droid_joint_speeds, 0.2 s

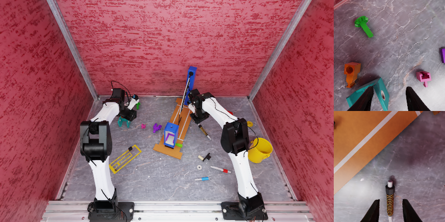R joints 21 139 127 -71 11 -8, 479 -151 68, 19 -15 -97, 47 -85 22, 31. L joints 1 119 95 -39 14 30, 503 271 92, 43 -23 -87, -53 -85 -4, 46. Camera -127 61 893, 64 -1 -77, 0 -100 1

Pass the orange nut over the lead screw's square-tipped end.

[-0.01, -0.02, -0.05, 0.00, -0.01, -0.03, 0.67, 0.28, 0.36, 0.65, -0.38, 0.19, 0.39, 0.46]
